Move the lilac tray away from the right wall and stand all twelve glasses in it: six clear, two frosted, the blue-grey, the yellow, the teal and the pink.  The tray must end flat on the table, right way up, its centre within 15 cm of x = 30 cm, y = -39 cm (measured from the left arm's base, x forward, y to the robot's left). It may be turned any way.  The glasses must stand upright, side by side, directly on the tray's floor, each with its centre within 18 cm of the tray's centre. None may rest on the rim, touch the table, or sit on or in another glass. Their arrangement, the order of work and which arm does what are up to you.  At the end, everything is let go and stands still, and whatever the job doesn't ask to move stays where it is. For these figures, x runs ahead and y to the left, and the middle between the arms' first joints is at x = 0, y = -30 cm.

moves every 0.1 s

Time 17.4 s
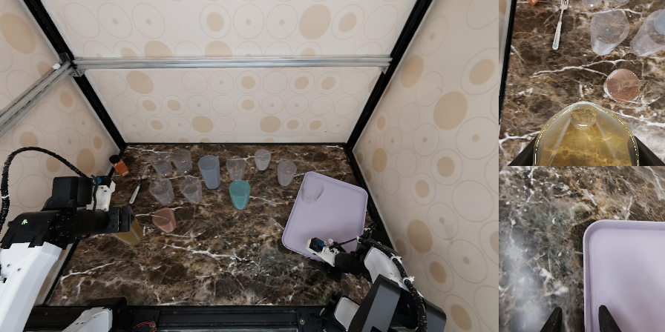C550 R553695313439572534541492591035 L406653327493587549600503509083

R506518509504500496500
R506513507504501497500
R505507506503501497500
R504505504502501498500
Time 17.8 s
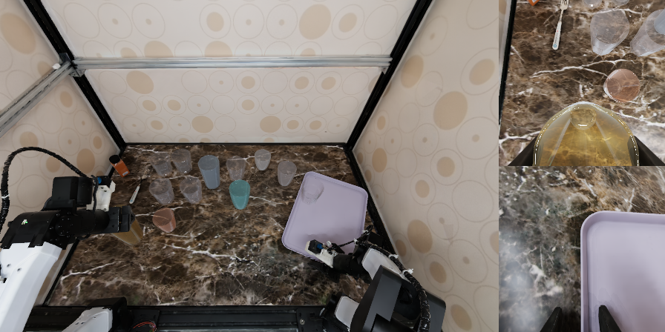C550 R554699314440572536541489591035 L406653327493587549600503509083

R503503504
R503503503
R502502502
R502502502500501499486
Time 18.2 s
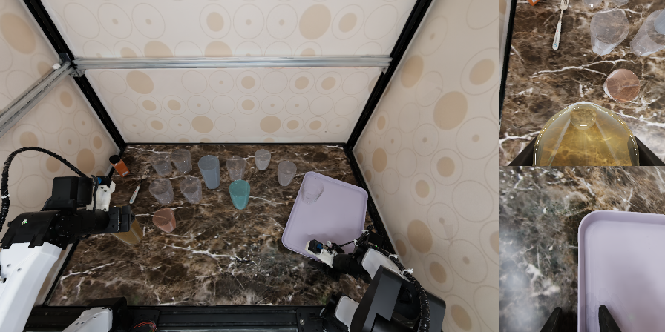C550 R554699315441572537540487591032 L406653327493587549600503509083

R502502501500500499486
R502502501500500499492
R501502500
hold
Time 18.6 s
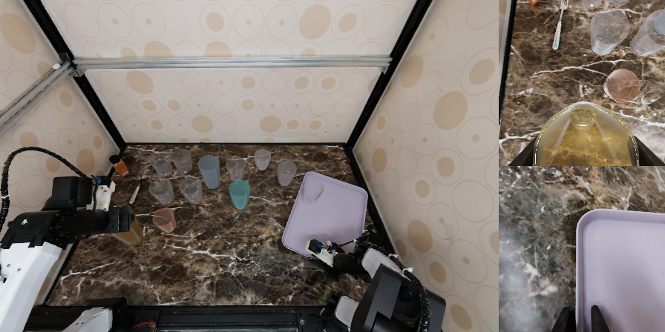C550 R554699315441572537541487590021 L406653327493587549600503509083

hold
R501500500500500500479
R501500500500500500479
R501500500500500500494
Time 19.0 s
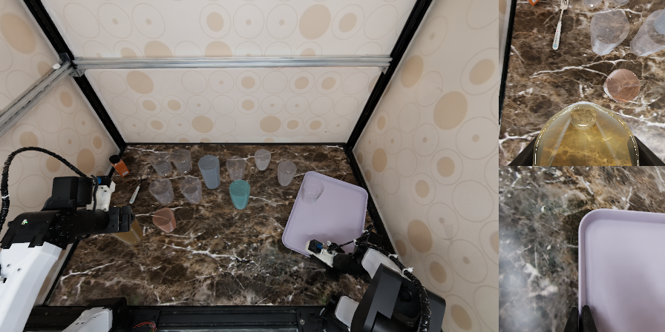C550 R554699315441572537541487590006 L406653327493587549600503509083

hold
hold
hold
hold
hold
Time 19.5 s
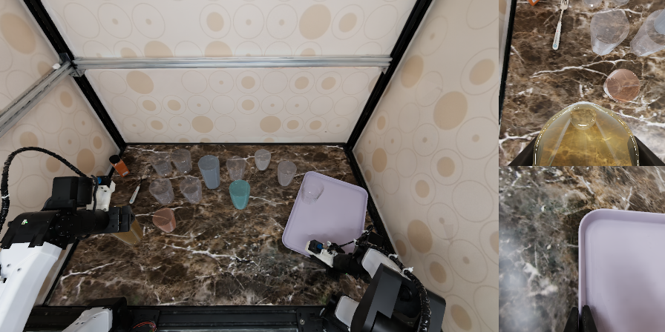C550 R554699315441572537540487591006 L406653327493587549600503509083

R500496500505500497496
R500493501510500495496
R500488501516500493496
R500485501518500492496
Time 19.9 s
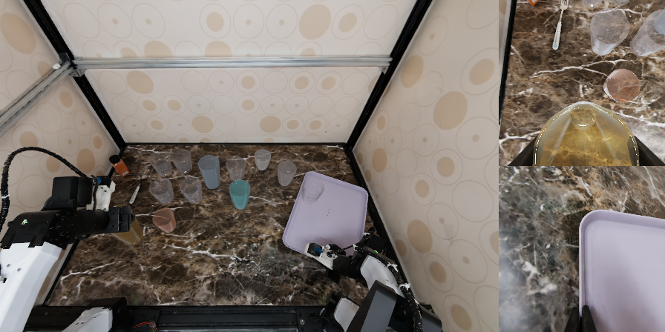C550 R555697315446571544539475589005 L406653327493587549600503509083

R499483501518500493496
R498481502517500494497
R493483502514502496498
R488485503510505498498
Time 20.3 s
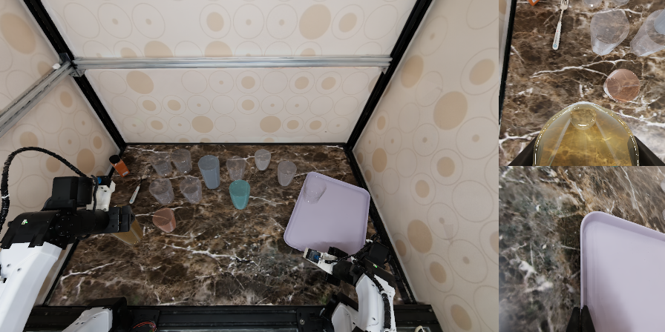C550 R555693314453569555539461583003 L406653327493587549600503509083

R482486506508507499498
R481484512507508498498
R476483516508511499498
R473482521509515500498
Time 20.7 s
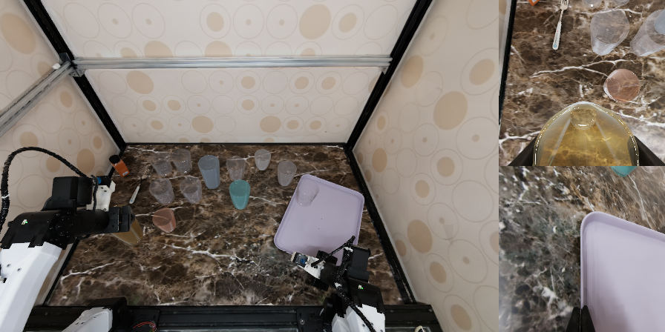C550 R544693311454570555539460583003 L406653327493587549600503509083

R471481525511520501498
R472480529512526503498
R474479533513533504498
R473476535513537507498
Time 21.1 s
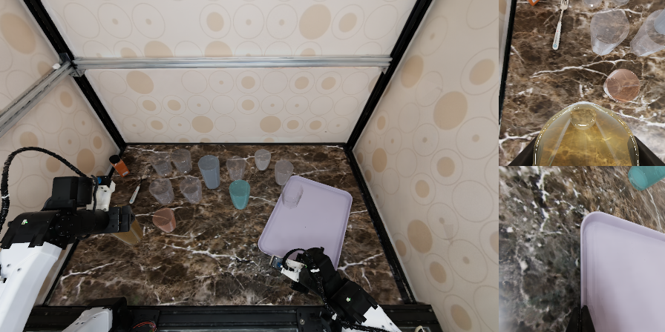C550 R531695310461573555537458583003 L406653327493587549600503509083

R470473536514539509498
R466468535515539513498
R463466532516537515498
R459465530517535515498
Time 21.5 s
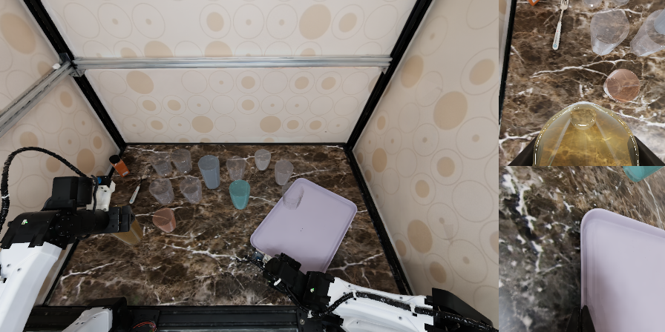C550 R521697312479575563554455572003 L406653327493587549600503509083

R457467526516532514498
R456470522515528511498
R457470520515525509498
R459471519515523507498
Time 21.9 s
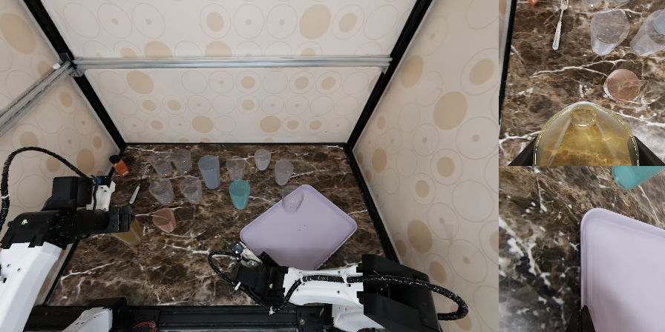C550 R507696314491574567570457558003 L406653327493587549600503509083

R461473517515521505498
R464475515514520503498
R465476514514517501498
R466476513514516500498
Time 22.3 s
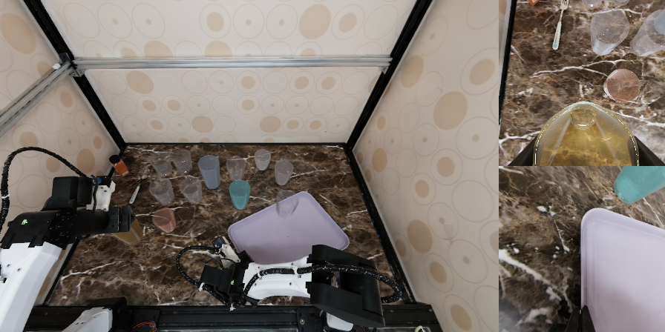C550 R493695315500573568579458544003 L406653327493587549600503509083

R467477512514513499498
R467477510513511498498
R467477510513510497498
R467477509513508497498
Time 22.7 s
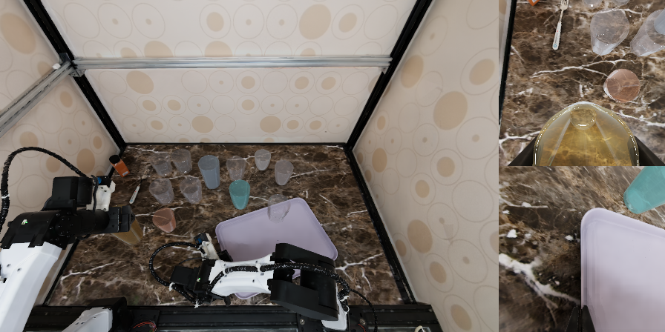C550 R479695316508573568585459534003 L406653327493587549600503509083

R467478508512507496498
R468478507512506496498
R467479507512505495498
R468480506512503495498
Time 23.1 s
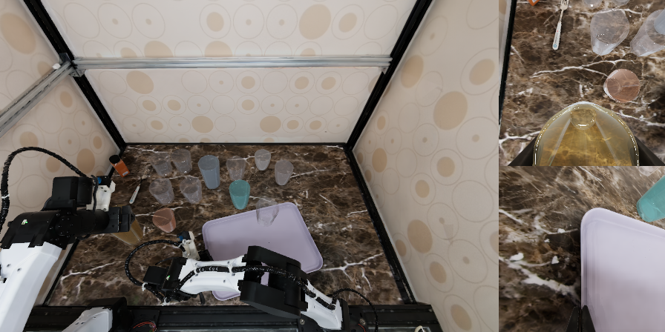C550 R465695316513572568587459527003 L406653327493587549600503509083

R471485506511502495498
R476487506511501495498
R486486506511500495498
R487486505511500496498
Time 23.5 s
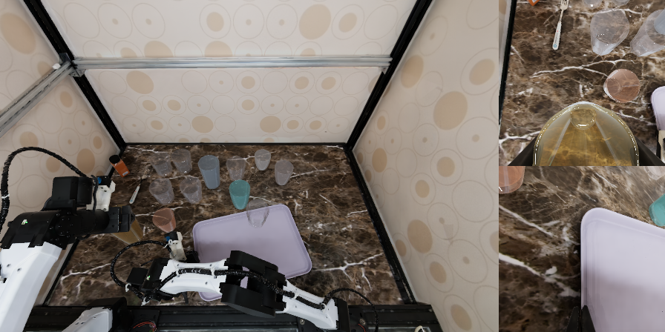C550 R457697317516571568587457524003 L406653327493587549600503509083

R492482504511499497498
R494481504510498498498
R499480504510498498498
R499480505510498498498
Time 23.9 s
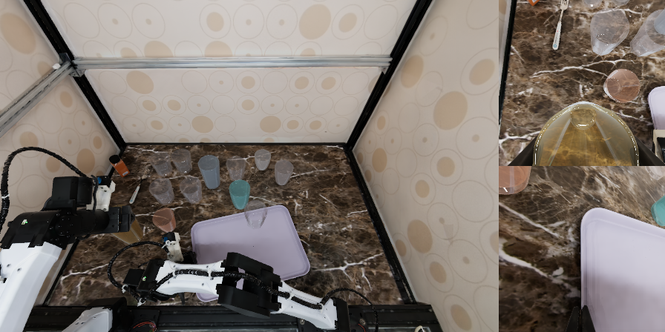C550 R456698316517571568587457523003 L406653327493587549600503509083

R499480505510498498498
R499480505510498498498
R499481506510497498498
R500483507510498498498
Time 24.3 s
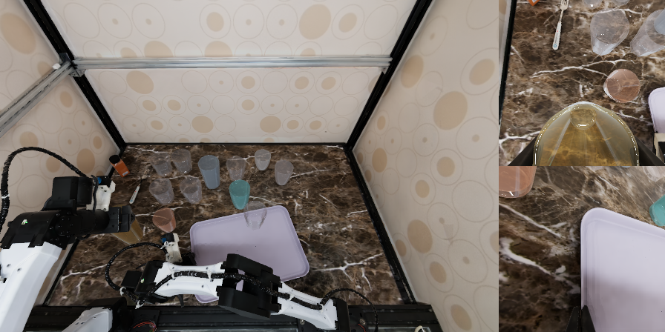C550 R455696316516570569588457523003 L406653327493587549600503509083

R502485509509498497498
R502486509508498497498
R503488507506498497498
R502491505504499498498
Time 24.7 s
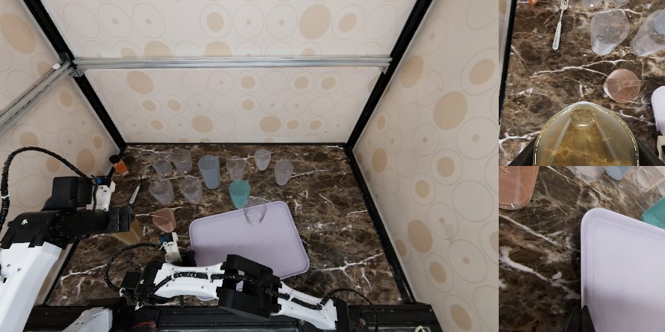C550 R455694317517566573587455521003 L406653327493587549600503509083

R502493503
R501495502
R500496501
R500497500
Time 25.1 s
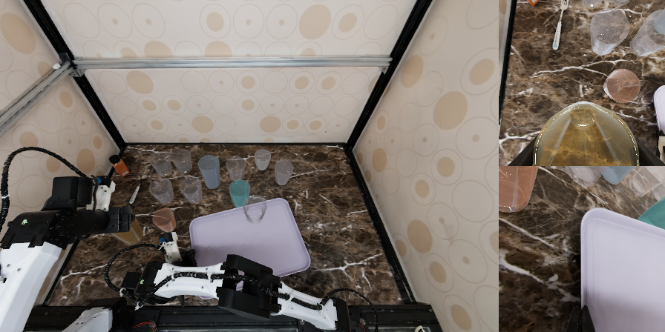C550 R455693318517564575586453520003 L406653327493587549600503509083

R500497500
R499497500
R499497500
R499498500
R499498500
R500498500
R499498500
hold
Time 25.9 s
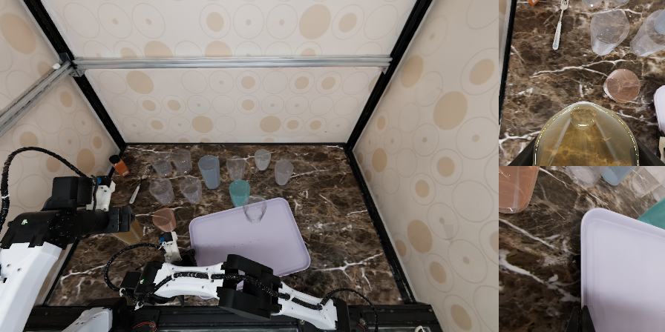C550 R455693318517564575586453521003 L406653327493587549600503509083

hold
hold
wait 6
R497507498499500506498
R495514497498500511498
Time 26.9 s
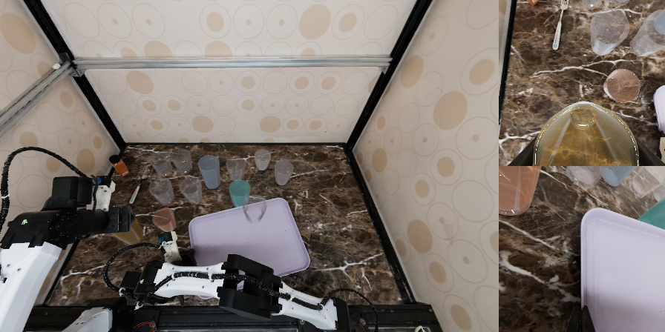C550 R455693318516564575587455521003 L406653327493587549600503509083

R495514497497500511498
R492517497496500513498
R489518496495499516498
R487519496494500521498
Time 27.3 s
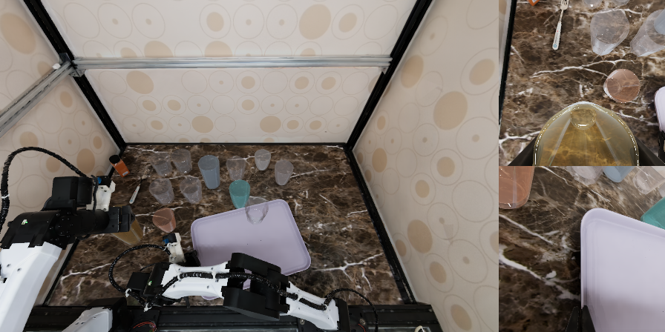C550 R457695317512566574587457523003 L406653327493587549600503509083

R482517496493501526498
R480514497494502526498
R480514498494504524498
R480514499494505523498
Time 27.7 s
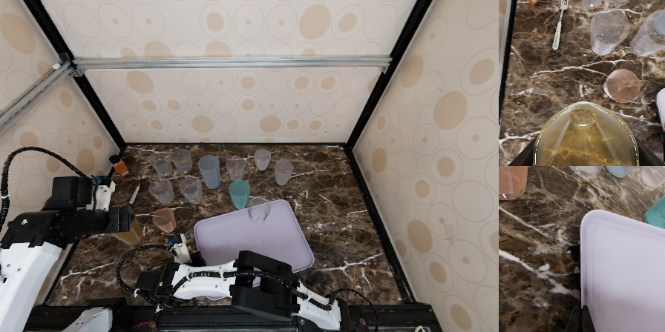C550 R460695317507567574588461527003 L406653327493587549600503509083

R482515498494505521498
R484515498494506521498
R483513498495506521498
R481512498495506520498
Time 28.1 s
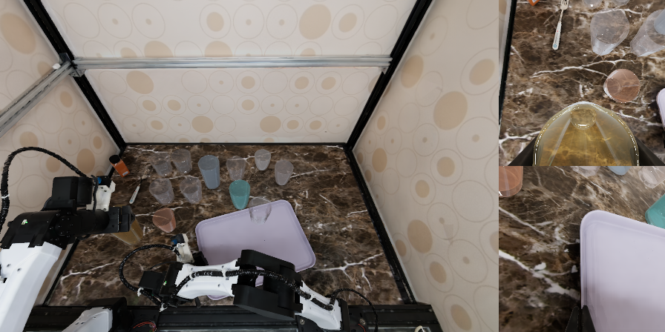C550 R461696317506568573588462527003 L406653327493587549600503509083

R480512497495506520498
R480512497495506520498
R480512497495506520498
R480512498495506520498
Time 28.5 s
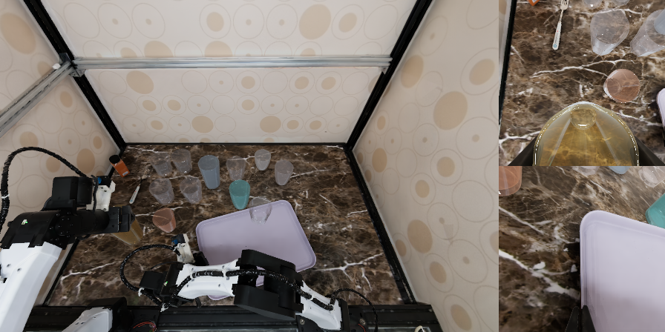C550 R461697317506568573588462528003 L406653327493587549600503509083

R479511498495506519498
R478508498496506519498
R478505499497506519498
R479505498498505518498
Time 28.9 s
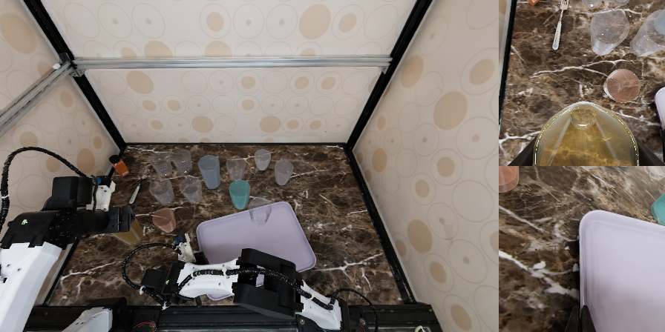C550 R461698317505570571590466527003 L406653327493587549600503509083

R480504498498504516498
R482502498499503514498
R485500499500503511497
R488500500500502508497
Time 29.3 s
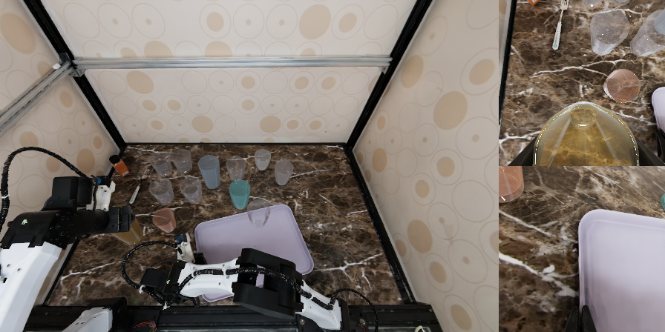C550 R458699317501571570594476523004 L406653327493587549600503509083

R491500501500501505497
R494500501
R496500501
R498500500
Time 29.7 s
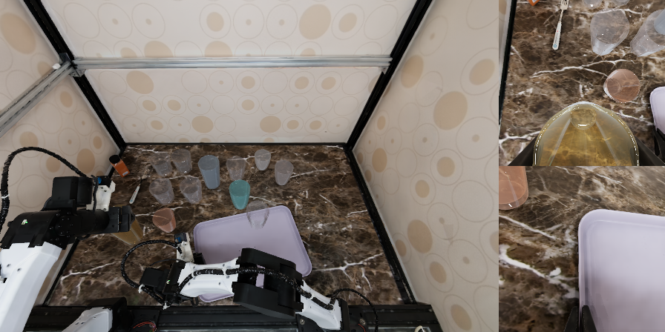C550 R457699317499572570595480522005 L406653327493587549600503509083

hold
hold
hold
R499500500501499498524
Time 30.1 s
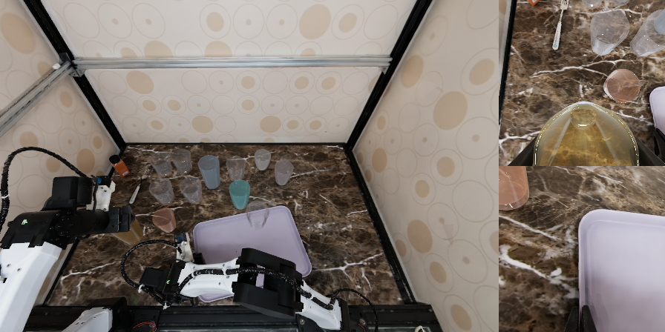C550 R456699317498572570596482522007 L406653327493587549600503509083

R500500500501499498524
R504501500501497495518
R515506499501496487500
R519503499501495485505
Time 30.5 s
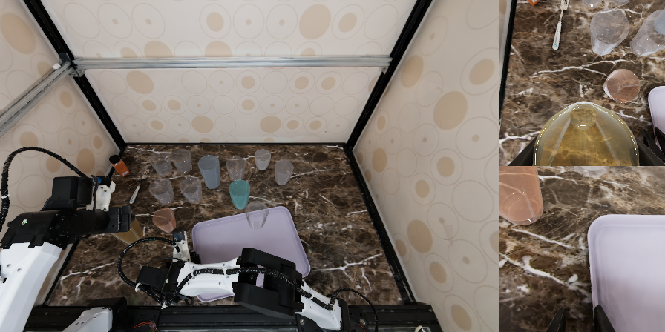C550 R452698317493571570598491520029 L406653327493587549600503509083

R522500499500496484505
R521492499500496485506
R520484499500496486500
R517472502500495489540
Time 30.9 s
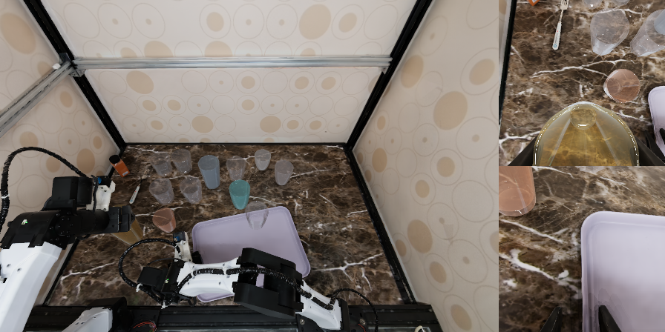C550 R455698316497572569596483522044 L406653327493587549600503509083

R514461505499494491540
R515452511498492494540
R516449516497491496520
R522453522496490496510 L503501495499497500500
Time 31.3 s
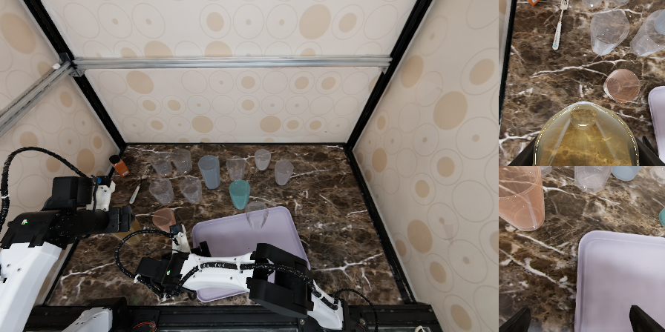C550 R455686319492573567595485528093 L406653327493587549600503509083

R528461523495489495500 L506502491499494500500
R532471522494487494500 L512503487499495500500
R531475520493486494500 L516505483498496500500
R530476521492485495500 L520508480497499500500
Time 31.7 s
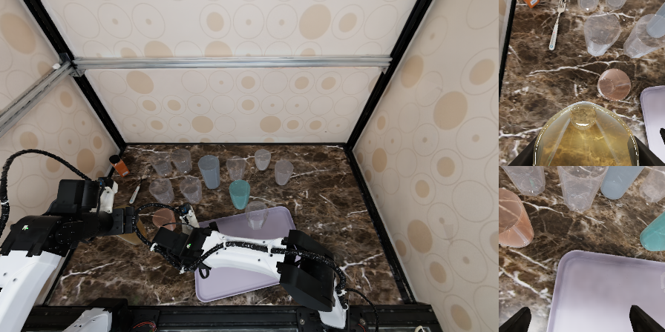C550 R462676328487577562593487535093 L411651325493586551599502510083

R529476520492485496500 L523511478496502501500
R530479520492485497500 L524513477496505501500
R531481519492484497500 L524512478496506502500
R531483519492484497500 L523512479496508502500
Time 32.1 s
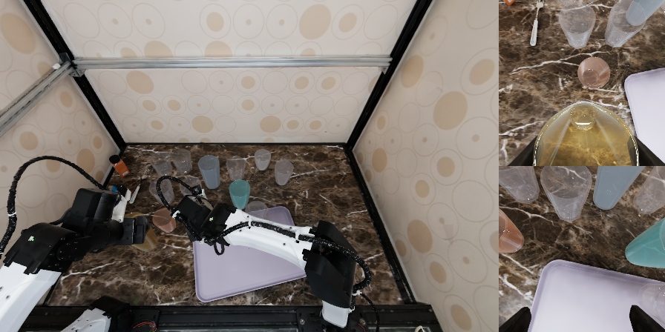C550 R470670338481581555589491544093 L421652319499586552600501500083

R531484520492484498500 L523511479496509502500
R531486519493484498500 L523511480497510502500
R532487519493484498500 L523511480498511503500
R531487519493485498500 L524511481498513503500
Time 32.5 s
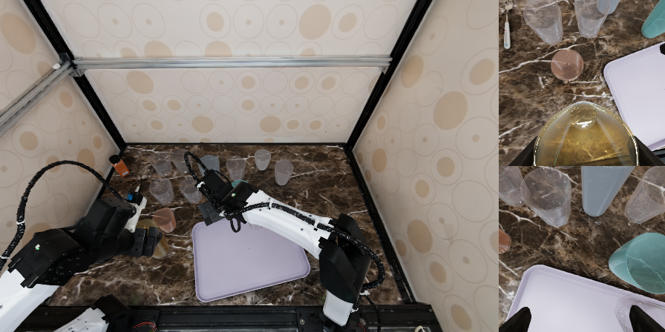C550 R479667348476585548586495551093 L432652314509585551599500484083

R531487519494486498500 L524511482498513503500
R529485521495487499500 L525510484499514503500
R528487522496488500500 L526510485499515503500
R525491522497491500500 L526510487499516503500
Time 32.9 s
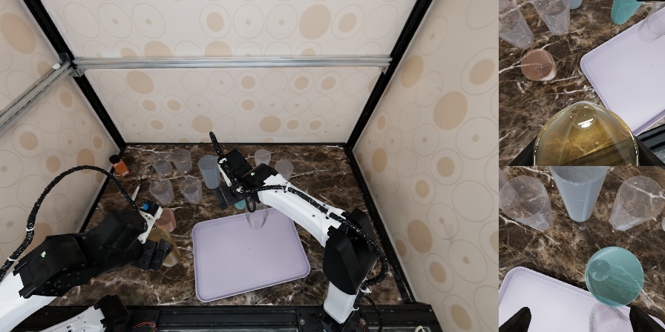C550 R488663359472585544583498556093 L441652308519585549594499465083

R522496521498493499500 L527509490500516503500
R516503517498494498500 L529509491500517503500
R512508514498496498500 L531509491501518503500
R508513507497496497500 L532508491501519502500
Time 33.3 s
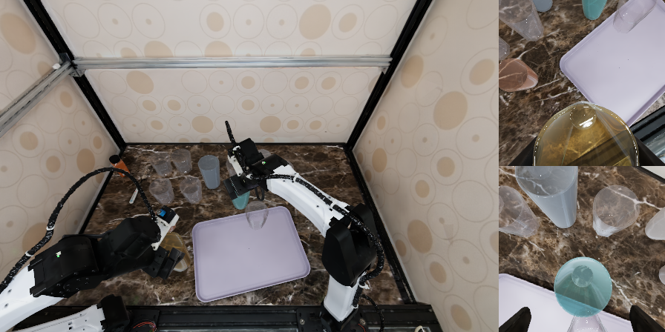C550 R494663366472586544583499555093 L451653305526585545586501450083

R505514504497497497500 L533507490501520501500
R503509501498497498500 L533507491501521501500
R502505500499497499500 L534506491501521501500
R502502499500497499500 L536505491501521500500
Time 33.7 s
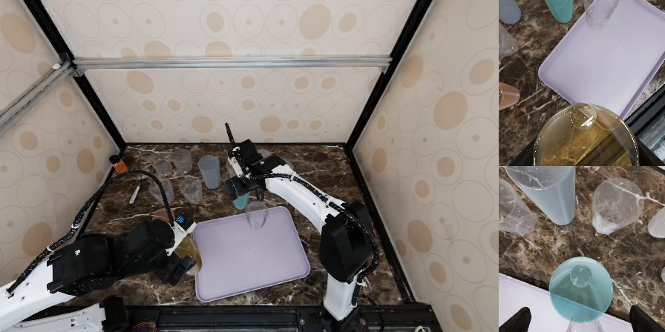C550 R494666367473587542583498556093 L460655303533586540575502434083

R502502499500497499500 L537504491501522500500
R502502498499497499500 L539502492502521499500
R503502498499497499500 L539498493502521498500
R503503498499497499500 L540497494502520497500
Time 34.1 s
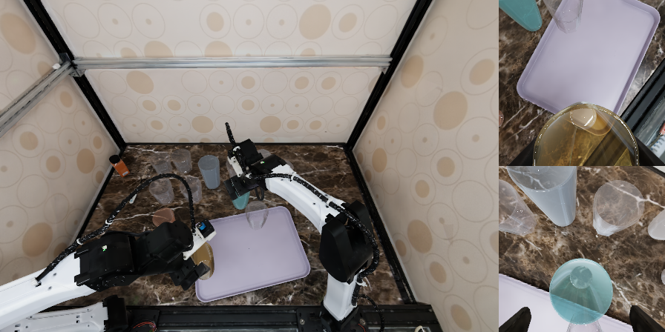C550 R494666367473586543582498557093 L470657301538586532562502421083

R503503498 L540497495502520497500
R502502497 L540498495502519498500
R501503497 L540499494502518498500
R501503497 L539499494502516498500
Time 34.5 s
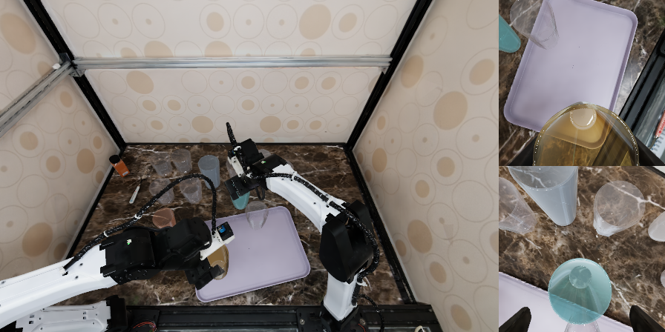C550 R495666367472586542581498558093 L481658300543586527549503413083

R501502497 L538500494501515498500
R501501498 L535501495501512498500
L532502495501510498500
L522501495501507498500
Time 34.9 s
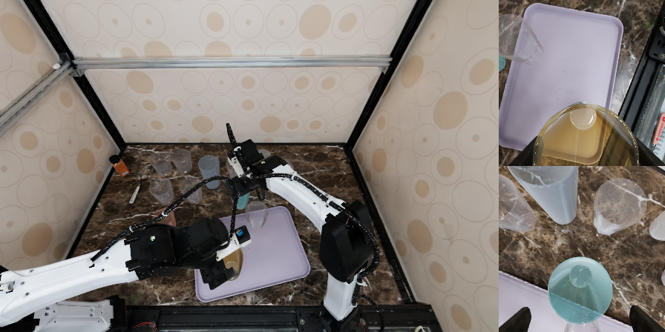C550 R495666367472587542581498558093 L490660300545586523540503409083

L520501495501506498500
L518501496500504498500
L517501496500504499500
L516502496500503499500
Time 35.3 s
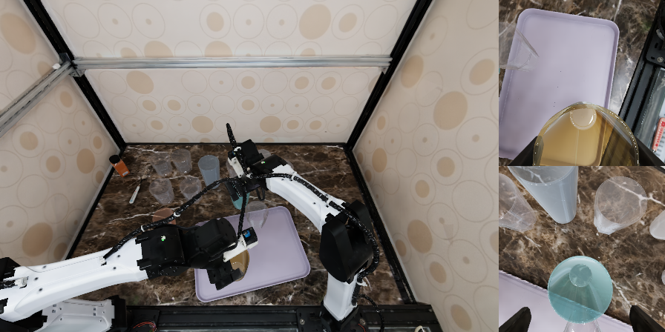C550 R495666367473587541581498558093 L494661300546586522539503408083

L514502496500503498500
L513503496501502498500
L511505496
L508508495500502500500
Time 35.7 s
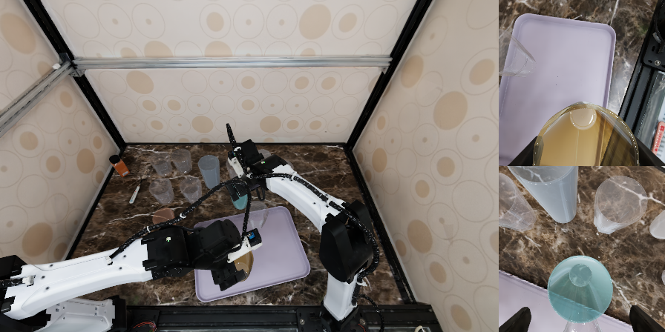C550 R495667367473587541581498558093 L497661299547585522537503407083

L505510496
L503510496
L502509496
L501508496
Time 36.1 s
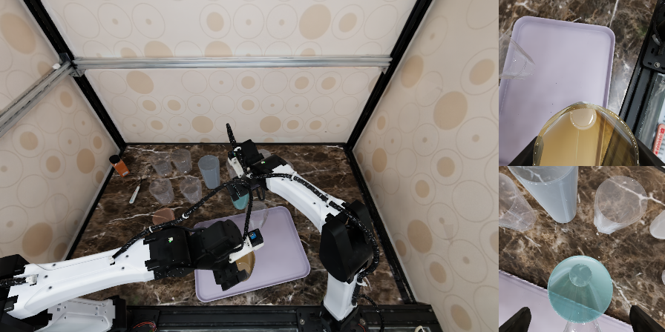C550 R495667367473587541581498558093 L498661299548585522537503407083

L500509495
L500509495
L500508496
L500505498
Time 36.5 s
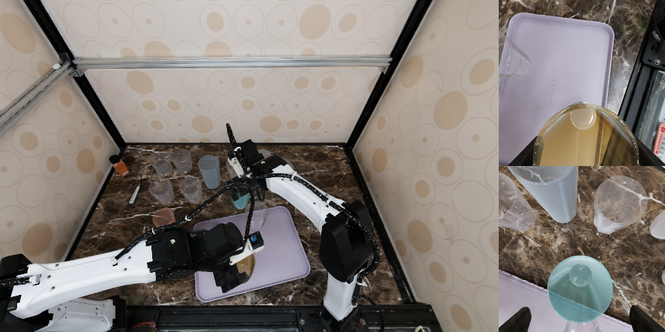C550 R495667367473587541581498558093 L498663298547586521536503407083

hold
hold
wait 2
R495506507502500501500 L497500498
R490514513504500503500 L495500498500500499500
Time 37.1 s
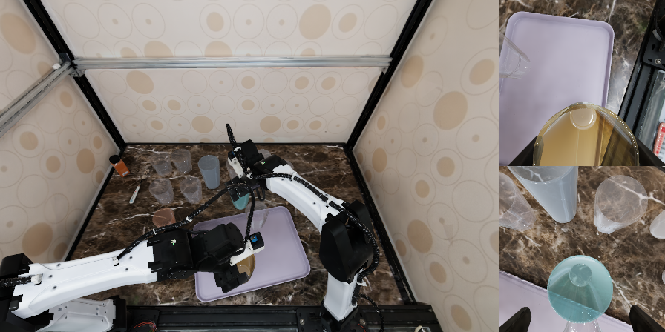C550 R495667367472587541581498558093 L498664298546586520536503407083

R489524516503500502500 L496504499501500498500
R489532517 L499505500501500496500
R491533513500500500500 L499506500501500497500
R494532508498500499500 L498507500501500498500
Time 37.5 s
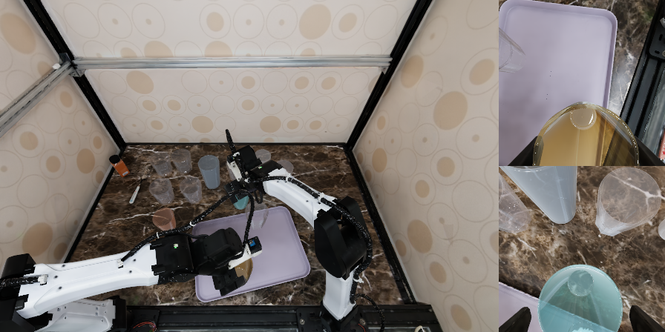C550 R493674369472587541581498558093 L496670297545587520536503407083

R495520506 L499502500
R495512506 L500498500
R495509506 L499497500
R496509505 L499497500
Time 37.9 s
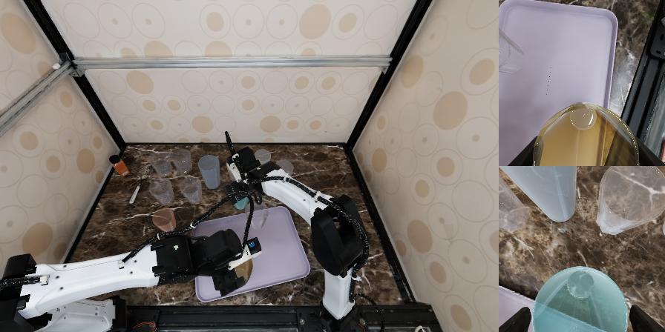C550 R493676369473587541581498558093 L496670298546586520536503407083

R496510505500500500495 L499497500
R496510505500500500495 L499497500
R497509504500500500492 L499497500
R498505503500500500492 L499497500
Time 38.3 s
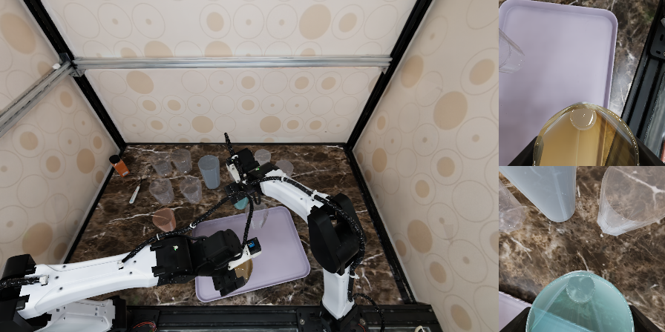C550 R492678370473587541581498558084 L496670297546586520536503407083

R499501502500500500492 L499497500
R500500501500500500492 L499497500
R500499500500500500492 L500498500
R499499500500500500492
